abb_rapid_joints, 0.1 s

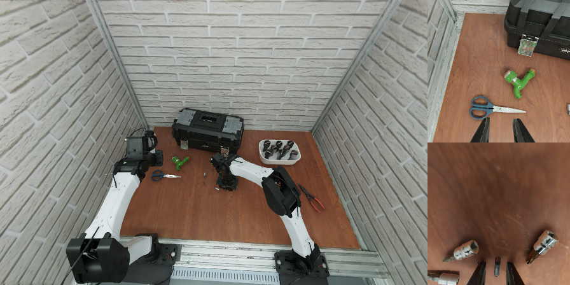R joints 45 130 100 -60 0 59, 309 -1 14, 0 0 -100, -26 -97 0, 23. L joints 5 69 62 -37 0 1, 349 333 234, 71 6 -70, 7 -100 -1, 21. Camera -93 37 870, 64 5 -77, 6 -100 -1
T_ROB_R: MoveAbsJ [44.8,129.7,100.2,-59.9,0.2,59.3], vmax, fine, tool0;
T_ROB_R: g_MoveTo 23.4;
T_ROB_L: MoveAbsJ [5.0,68.9,62.3,-37.2,-0.2,0.5], vmax, fine, tool0;
T_ROB_L: g_MoveTo 20.7;

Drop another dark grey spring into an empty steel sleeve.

T_ROB_R: g_MoveTo 0.0;
T_ROB_L: g_MoveTo 21.3;
